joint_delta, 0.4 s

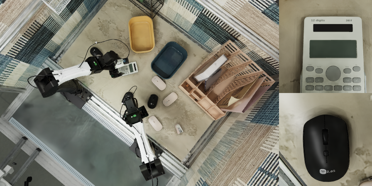R joints 59 81 58 -67 1 -4, 120 -110 103, 0 0 -100, 89 -45 0, 88. L joints -21 79 44 -23 10 16, 299 158 81, 41 -34 -85, -64 -77 0, 93. Camera 202 -97 1187, 3 5 -100, 62 -79 -2

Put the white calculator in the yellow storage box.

R502499490503504497501
